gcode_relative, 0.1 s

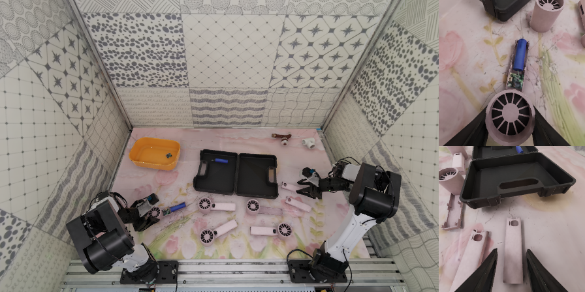R 331 -325 36, 25 72 -65, 94 -34 -2, 43. L 204 330 34, 33 -55 -77, -85 -53 1, 58. Camera -120 62 886, 64 -1 -77, -1 -100 1

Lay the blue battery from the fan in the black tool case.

T1 G91 G1 X-1.9 Y8.3 Z10.8 A0.0 B-0.1 C0.6 S44.1
T2 G91 G1 X0.0 Y0.0 Z0.0 A0.0 B0.0 C0.0 S39.7
